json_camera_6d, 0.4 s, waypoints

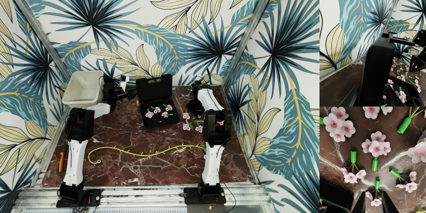R 214 51 973, 2 54 84, 75 55 -38, 25. L -136 -113 981, 89 -34 29, 43 47 -77, 41. Camera 880, 1 -60 -80
{"right": {"position": [0.214, 0.051, 0.973], "rotation": [0.664, -0.636, 0.395, 0.748, 0.548, -0.375], "gripper": 0.025}, "left": {"position": [-0.136, -0.113, 0.981], "rotation": [-0.129, -0.811, -0.570, 0.429, 0.473, -0.770], "gripper": 0.041}}

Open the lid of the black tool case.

{"right": {"position": [0.217, 0.060, 0.994], "rotation": [0.717, -0.576, 0.393, 0.697, 0.582, -0.420], "gripper": 0.024}, "left": {"position": [-0.137, -0.114, 0.991], "rotation": [-0.172, -0.826, -0.537, 0.440, 0.424, -0.792], "gripper": 0.042}}
